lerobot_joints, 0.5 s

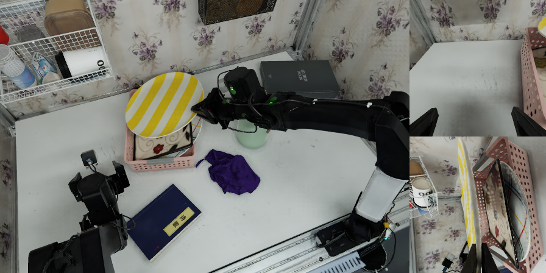R joints 31 104 73 -1 -10 79, 425 4 182, 63 60 -50, -28 -42 -86, 4. L joints -2 90 22 45 -5 2, 389 316 89, 93 9 -37, 7 -100 -6, 88. Camera -50 161 779, 53 -20 -83, -36 -93 0
{"right_j1.pos": 30.7, "right_j2.pos": 104.3, "right_j3.pos": 73.4, "right_j4.pos": -1.1, "right_j5.pos": -9.6, "right_j6.pos": 79.1, "right_grip.pos": 5, "left_j1.pos": -1.7, "left_j2.pos": 90.2, "left_j3.pos": 22.3, "left_j4.pos": 45.1, "left_j5.pos": -5.1, "left_j6.pos": 1.5, "left_grip.pos": 100}

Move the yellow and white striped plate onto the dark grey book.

{"right_j1.pos": 30.2, "right_j2.pos": 101.3, "right_j3.pos": 72.3, "right_j4.pos": 4.9, "right_j5.pos": -12.4, "right_j6.pos": 82.2, "right_grip.pos": 0, "left_j1.pos": -1.7, "left_j2.pos": 90.2, "left_j3.pos": 22.3, "left_j4.pos": 45.1, "left_j5.pos": -5.1, "left_j6.pos": 1.5, "left_grip.pos": 100}
